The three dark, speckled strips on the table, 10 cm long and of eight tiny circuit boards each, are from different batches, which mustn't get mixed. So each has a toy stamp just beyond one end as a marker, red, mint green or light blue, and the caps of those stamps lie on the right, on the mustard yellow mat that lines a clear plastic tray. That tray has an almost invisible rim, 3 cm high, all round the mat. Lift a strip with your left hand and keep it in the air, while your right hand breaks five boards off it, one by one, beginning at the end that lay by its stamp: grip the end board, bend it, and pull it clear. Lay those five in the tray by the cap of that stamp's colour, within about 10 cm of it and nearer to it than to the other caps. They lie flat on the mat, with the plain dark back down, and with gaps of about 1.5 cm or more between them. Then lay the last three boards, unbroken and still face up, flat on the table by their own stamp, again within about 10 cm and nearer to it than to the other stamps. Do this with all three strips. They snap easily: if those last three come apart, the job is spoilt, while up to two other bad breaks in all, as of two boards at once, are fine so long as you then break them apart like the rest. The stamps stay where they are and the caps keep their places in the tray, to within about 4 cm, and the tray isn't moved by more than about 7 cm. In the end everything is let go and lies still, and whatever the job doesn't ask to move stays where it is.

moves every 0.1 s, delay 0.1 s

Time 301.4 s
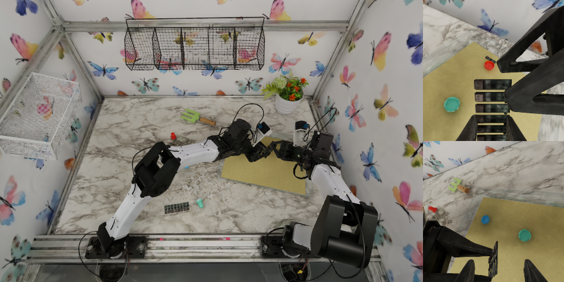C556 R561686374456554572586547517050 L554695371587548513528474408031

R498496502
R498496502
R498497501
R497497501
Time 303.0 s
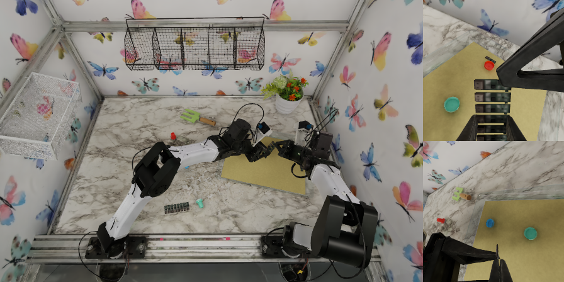C556 R561685375456553573580559505001 L554695371587548513528474408031

R499499500488513520500
R499500500483519528500
R499500499480522533500
R503491507489520527500 L500502501
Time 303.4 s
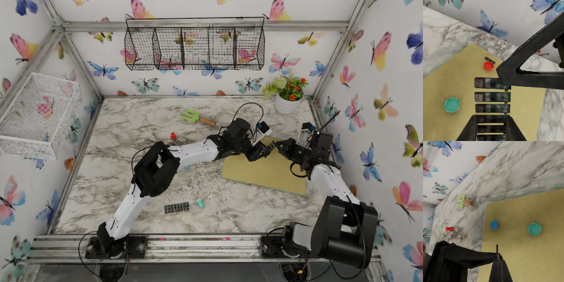C556 R561685375457553573569571489001 L553695371587547512527474407031

R507484513497517519500 L501502501
R521492513501516512500 L502500501
R536502512502517509500
R545528495492522510500
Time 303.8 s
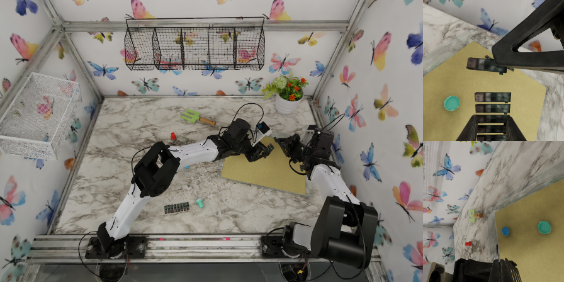C556 R564682378461548578551582474001 L553695371587548513528474408031

R550550480481526512500 L500499502
R545561470475526514500 L500499502
R542564468473526514500
R531562472478520511500
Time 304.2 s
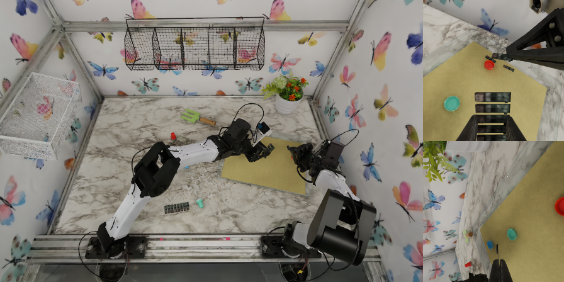C556 R579694372475556579531582451001 L553695371587548513528474408031

R521558477482515509500
R511544486489508505500
R509529495495505501500
R507514500
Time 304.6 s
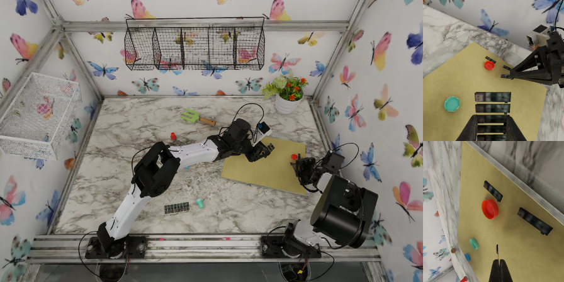C556 R584711365479568570514573433001 L554695371587548513528474408031

R507507501
R505504500
R504505499
R503506498
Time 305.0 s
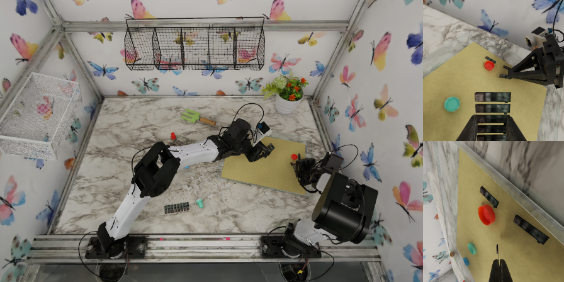C556 R585712366481568571514574434001 L554695371587548513528474408031

R503506497
R503506497
R502504498
R501503499
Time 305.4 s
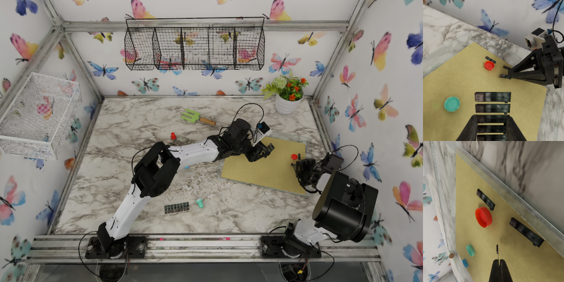C556 R586713365482568571513573433001 L554695371587548513528474408031

hold
hold
hold
hold
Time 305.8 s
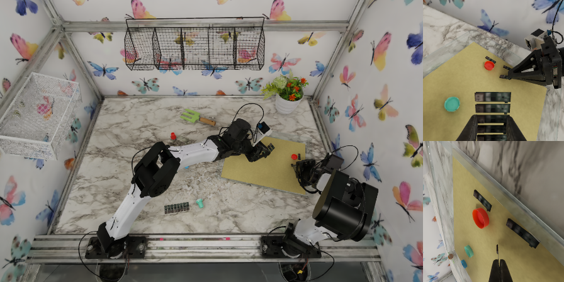C556 R586714365482569570513572432001 L554695371587548513528474408031

R500499499501499500514
R500499498501499500512
R501493491501498499511
R500486484502496498500
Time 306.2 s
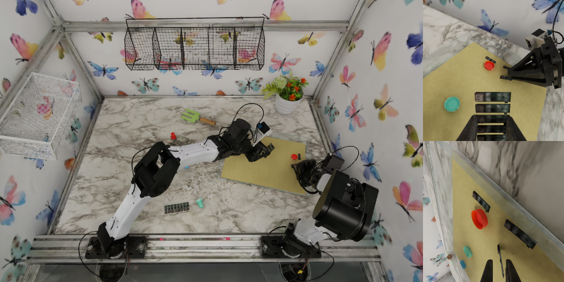C556 R587714365483569570514572432013 L554695371587548513528474408031

R491476488507488492507
R480469494511479487506
R470468500513472483510
R466468501514468481507
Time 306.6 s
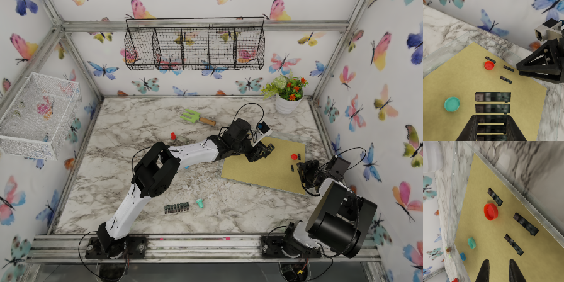C556 R587707362484565574528575440022 L554695371587548513528474408031

R464463504516466478510
R466457507518466477507
R467450510520465475510
R468445512522465474506
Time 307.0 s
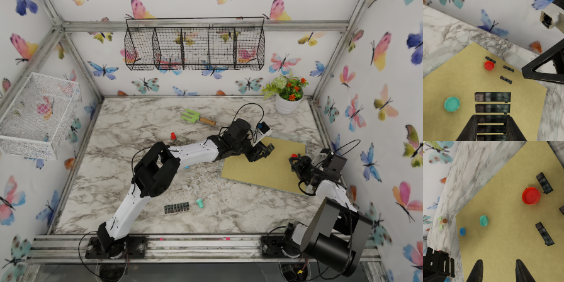C556 R578698363474560576560572464034 L554695371587548513528474408031

R468446511522466475509
R468449508521467476506
R471454506519471479507
R473457505517474481500
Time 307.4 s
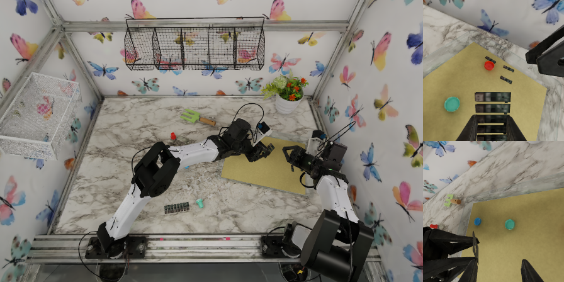C556 R570684367464553577583556500045 L554695371587548513528474408031

R475473511512482488500
R476488518508488494500
R479497525505493498500
R485496532506498499500
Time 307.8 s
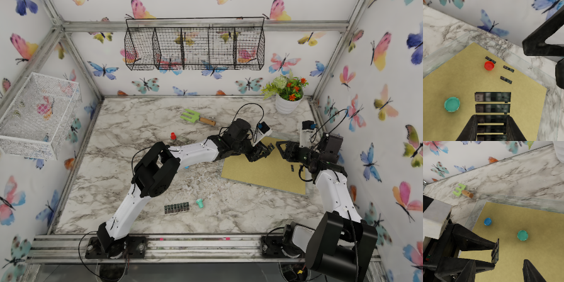C556 R563680371456550574587545521048 L554695371587548514528474408031

R490509516501502501500
R494521500496504503500
R497518493495504503500
R497512494495502503500
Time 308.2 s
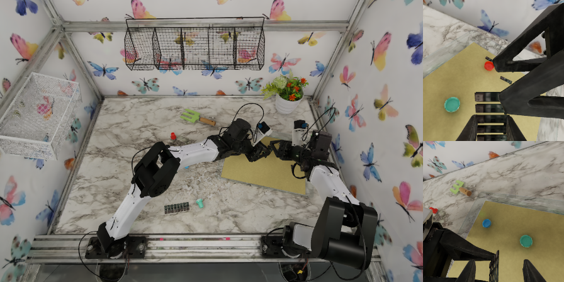C556 R560686374456552573587545520048 L554695371587548514528474408031

R497498501
R497496502
R497495502
R497495502
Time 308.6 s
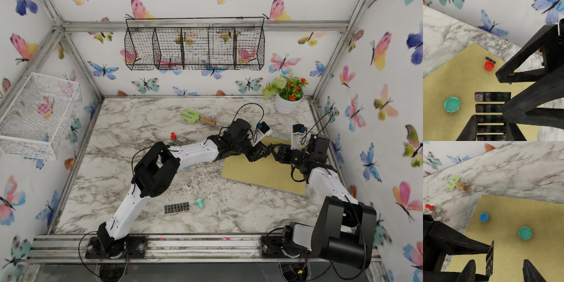C556 R560689373457554572587546518048 L554695371587548514528474408031

R497495502
R498495502
R499495502
R499495502
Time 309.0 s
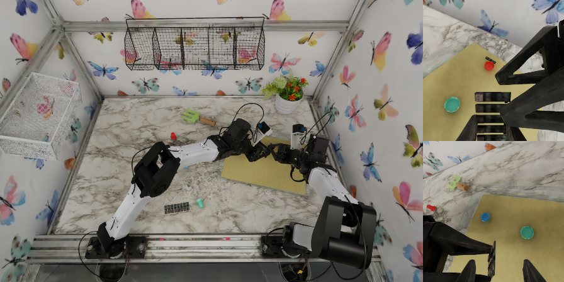C556 R559689373456554572586547517048 L554695371587548514528474408031

R499496502
R499497501
hold
hold
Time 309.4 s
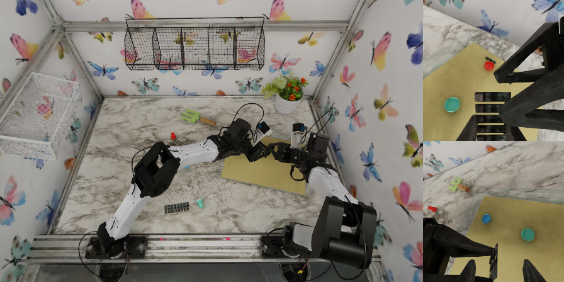C556 R559688373456554572586547517048 L554695371587548514528474408031

hold
hold
R499499499496506508478
R499499499491511516478
R499499499491510514476
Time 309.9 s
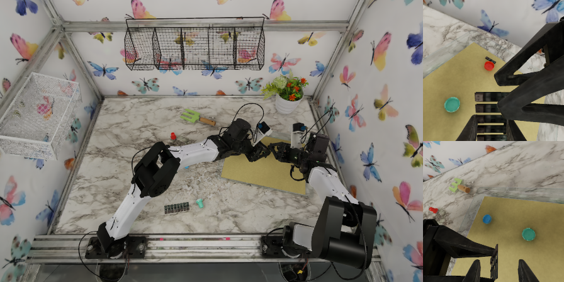C556 R559688373456553572585551514032 L554695371587548514528474408031

R500499499495507509488
R500499499498504505494
R500499499499502502500
hold
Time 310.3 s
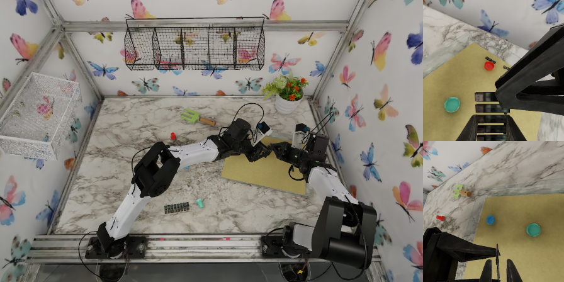C556 R559688373456553572580560505015 L554695371587548514528474408031

hold
R500499499500501500486
R501500499500501500486
hold
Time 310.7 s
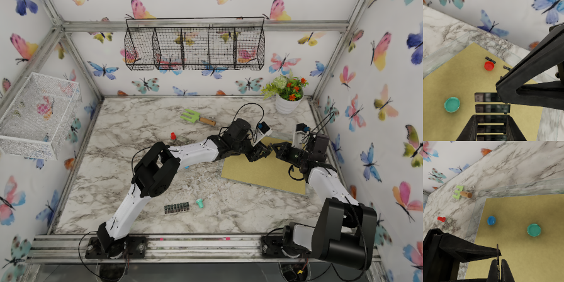C556 R559687373456553572580560505003 L554695371587547514528475408031

R500502499
R500502499
R500502499
R500502499494506510500
R500502499488513519500
R500502499483519528500
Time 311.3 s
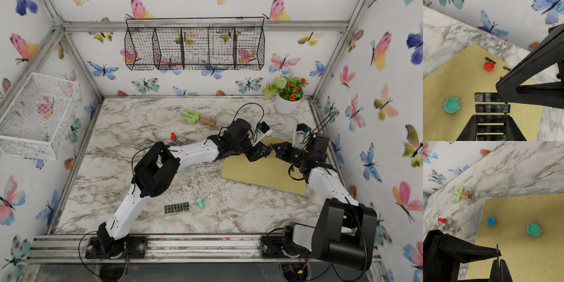C556 R559687373456553573578563501001 L554695371587547513528474407031

R499502499479522533500
R504493507488521527500 L501502500
R508485514497518520500 L501502500
R519492518501517515500 L502501500
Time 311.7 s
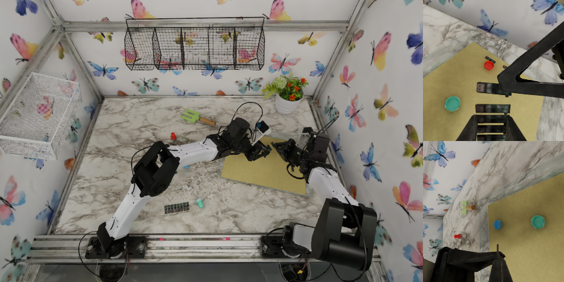C556 R560686375459552575559578478001 L553695371587548513528473408031

R533501521502518510500
R541526516492523511500 L499500503
R544547510481527512500 L499500503
R539557504476527513500 L499500502
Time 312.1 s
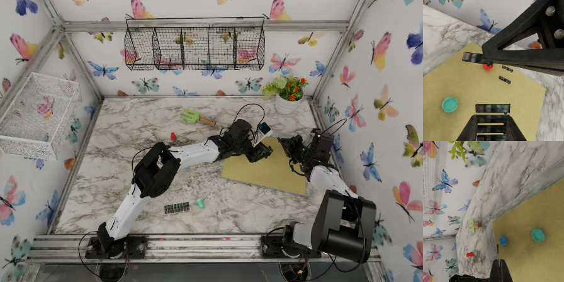C556 R568687380467550580543584466001 L554695370587548513528474408031

R538558502474527513500
R532553501479523510500
R527548502484518508500
R518534503492512504500
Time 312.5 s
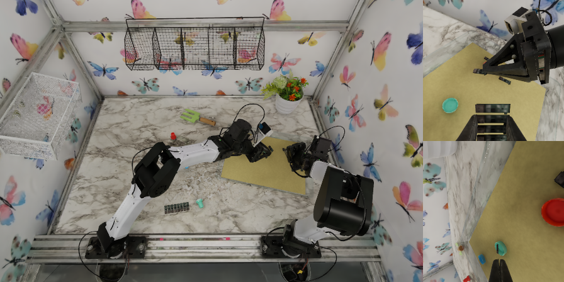C556 R577706379477566572521575438001 L554695370587548513528475407031

R514524505497507501500
R510511505501504499500
R508507503501503499500
R507506500
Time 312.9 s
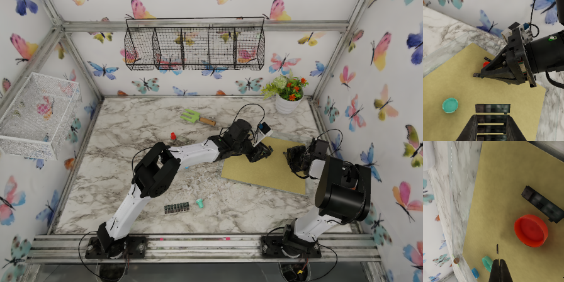C556 R580712380480568570515573433001 L554695370587548513528475407031

R505508498
R505509497
R504510496
R504509496
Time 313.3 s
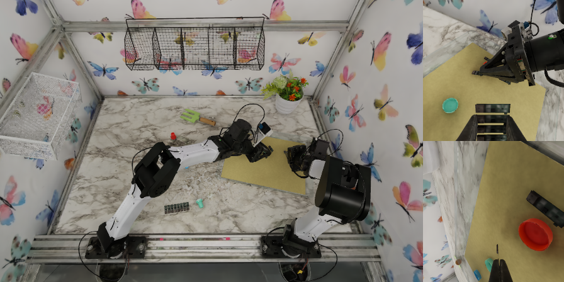C556 R580712381481568571514574434001 L554695370587548513528475407031

R502506498
R501502500
hold
hold
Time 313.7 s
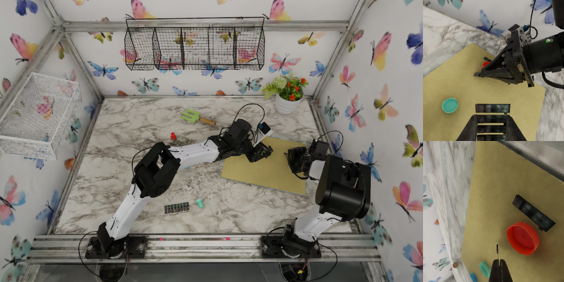C556 R581714380482569570514573433001 L554695370587547513528475407031

hold
R500499499500499500514
R500499499500499500512
R501493490501498499511
R502487482502496498500
R495477479508486495506
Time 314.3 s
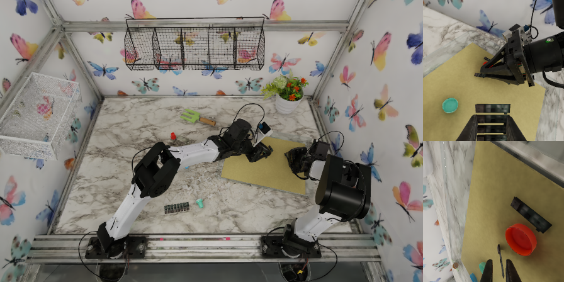C556 R582714379483569570514572432014 L554695370587547513528474407031

R486468482513475492505
R478465485517466489508
R472465485519461487506
R470462485520460484509
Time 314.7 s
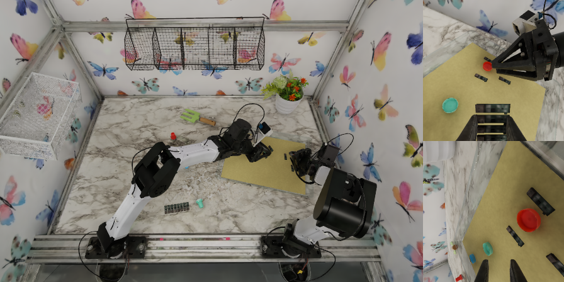C556 R581705374475562574531578446023 L554695370587547513528474407031

R469456487522460481506
R469450490524463475509
R470444493526466471507
R470444493525469469510
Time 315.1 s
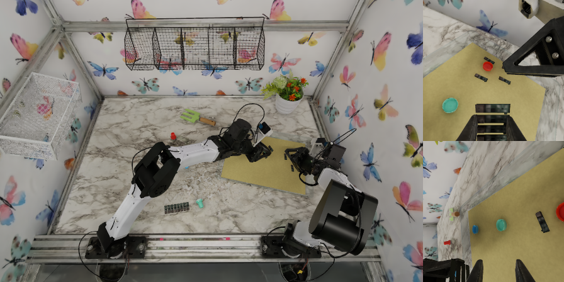C556 R575695371462555575561576476034 L554695370587547513528474407031

R469447493524471468506
R473454493521475472507
R477460492518480475500
R481478504511487483500
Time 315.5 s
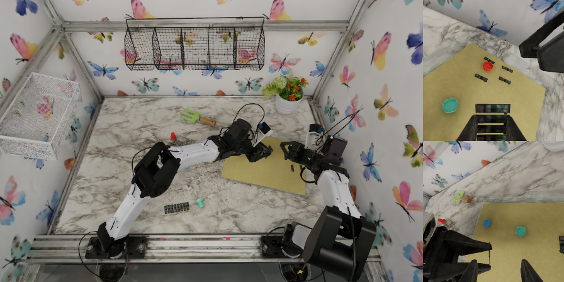C556 R567680370458549576583555511045 L554695370587547513528474407031

R481493515506491490500
R484500525504495495500
R488498531505498497500
R492508516502501500500
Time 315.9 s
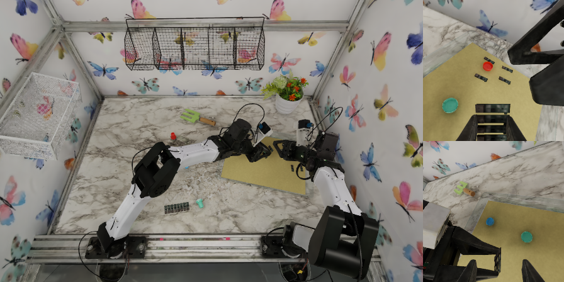C556 R561681373455551573586546521046 L554695370587547513528474407031

R494520499497503502500
R496517493496503502500
R496512493496502502500
R496498499
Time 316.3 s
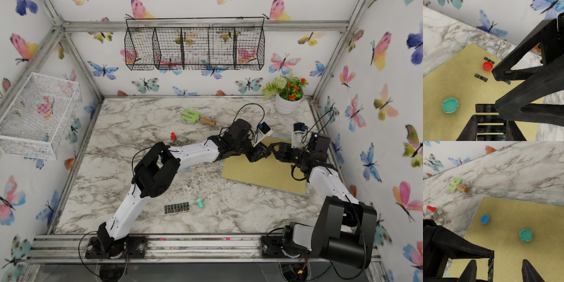C556 R560688373457554572587547517046 L554695370587547513528474407031

R496495500
R496495500
R495495500
R496495500
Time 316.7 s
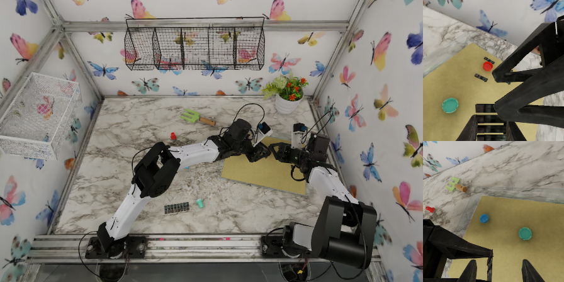C556 R560688373457554572587547516046 L554695370587547513528474407031

R497495500
R499496500
R499497500
hold
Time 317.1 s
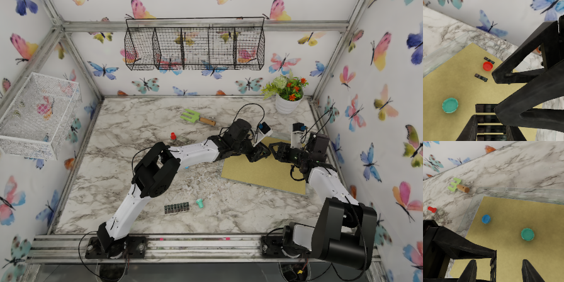C556 R559687373457554572587547517046 L554695370587547513528474407031

hold
hold
R497504497500499500487
R494508494500499500487
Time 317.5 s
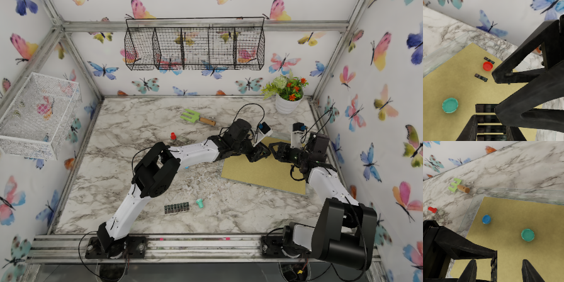C556 R559687373457553573587547517043 L554695370587547513528474407031

R495508494500500500482
R497507496500500500489
R501503500500501500494
R502502500
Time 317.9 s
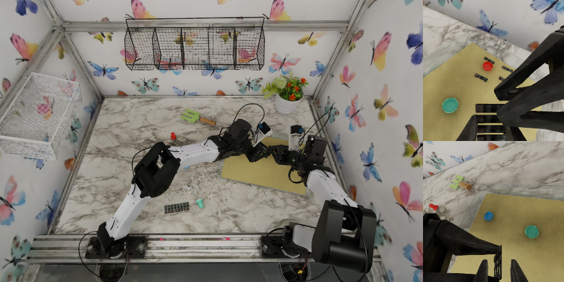C556 R557689372455553572586547518023 L554695370587547513528474407031

R502503500
R501503499
R501503499
R501503499
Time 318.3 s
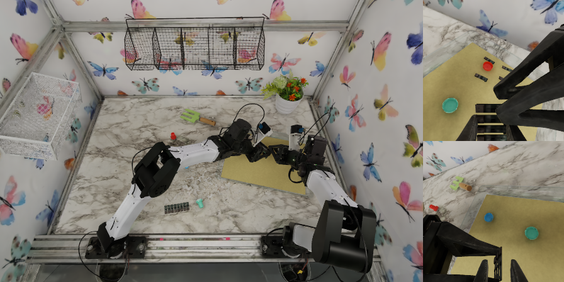C556 R557688372456553573586547518023 L554695370587547513528474407031

R501502500
hold
hold
R500501500495506508487
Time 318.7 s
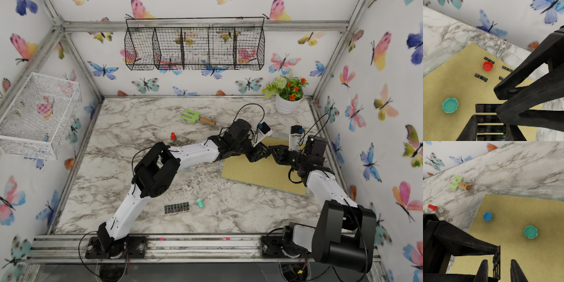C556 R557689372456553572586547518023 L554695370587547513528474407031

R500500500490511516487
R500501500491510514484
R500500500494507510491
R499500500497503505500
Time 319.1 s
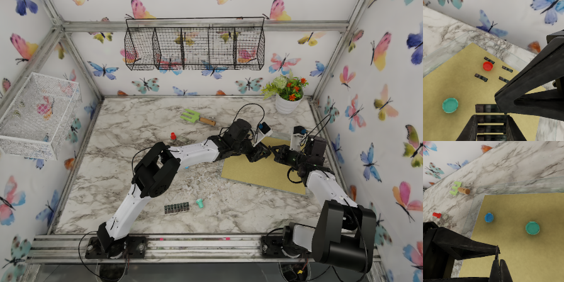C556 R558689372457553573582557507001 L554695370587547513528474407031

R499499500498501503500
hold
R499500500493507511500
R499500500488513521500
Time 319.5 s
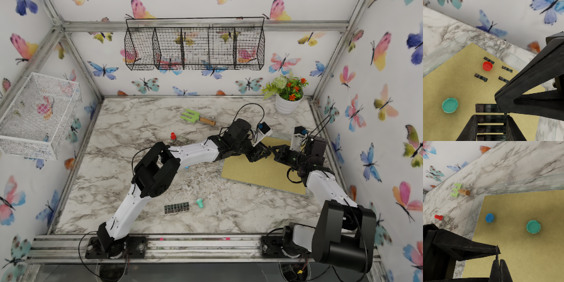C556 R558689372457553573580559504001 L554695370587547513527474407031

R499499500483519529500
R499499500479522534500
R503491507488520528500 L500501502
R507483514497517520500 L501501502
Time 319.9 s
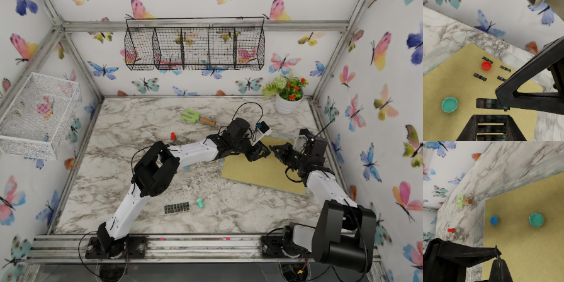C556 R559689373458553574564575483001 L553695371587547512527473408031

R519490515501516513500 L502499500
R532499515502518509500 L502498498
R538521500492523510500 L490494500
R539539486482527511500 L478490504
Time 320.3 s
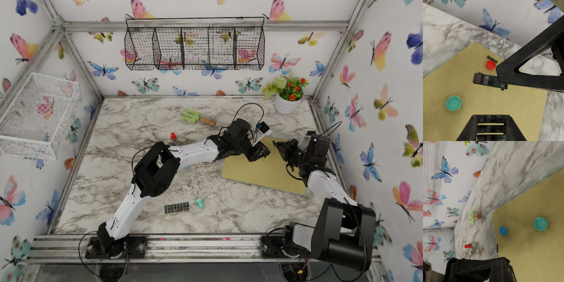C556 R564687376463548580547584471001 L553695371587548514529474408031

R533547477477526512500 L455483507
R531550475475526512500 L435470510
R525552478478521510500 L420458516499498502490
R519553481482517508500 L416454518499495505490
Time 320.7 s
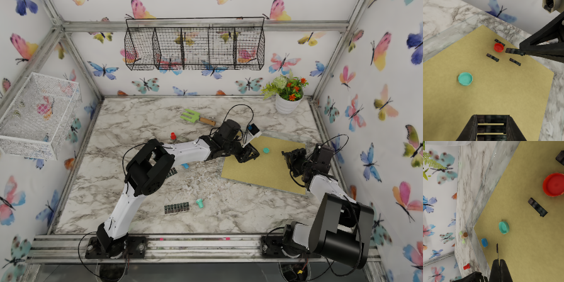C556 R574700370477560577526580445001 L540699373584553514532473409031

R511542488488510505500 L415470511495493513490
R508528495495506501500 L413492503489491520490
R508510503501503498500 L410511499484489526490
R507502504502502497500 L404520498482486529490
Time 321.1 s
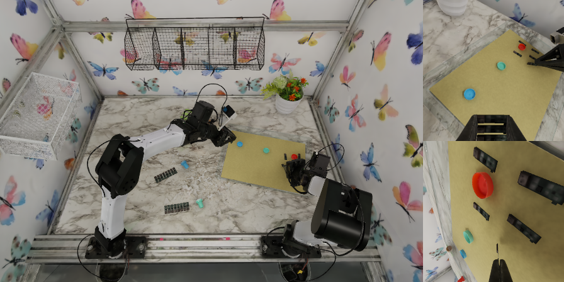C556 R576713365480569569513572432001 L516687383577559523544477413031

R506500503502501498500 L401519499482485530490
R505501501 L401510500483485529490
R505502500 L403501501485485528490
R504503500 L403498500486485528490
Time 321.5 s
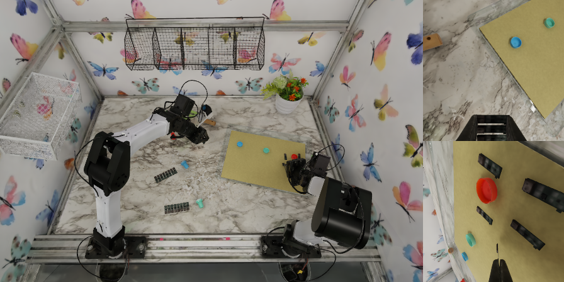C556 R577713366481568571513573433001 L488694389553582524564480426031

R503503499 L403504497485485528490
R501502499 L403510495483485529490
L415532492482486526490
L427553490482488523490
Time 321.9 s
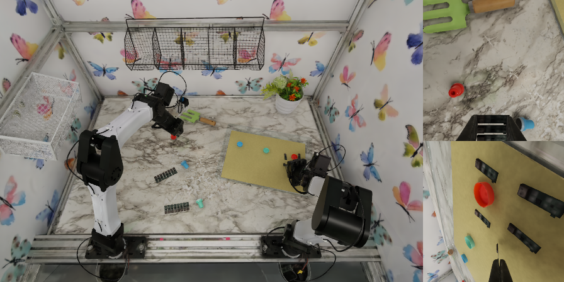C556 R577714366482568571513573433001 L461692396527593526579494439031

L452565483484493516490
L471566481487496510490
L486552484492499505490
L493538491497499502490
